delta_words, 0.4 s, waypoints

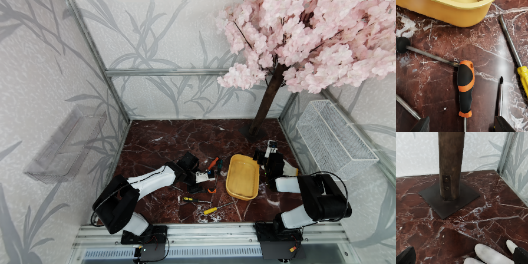R 383 774 511, 19 30 93, 98 -3 -19, 94. L 21 808 324, 57 82 2, 7 -2 -100, 60. Camera 886, 0 77 64, 100 0 0

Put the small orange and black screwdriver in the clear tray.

R right 0 L right 3 down 10 near 7 tipnear 1 open 1
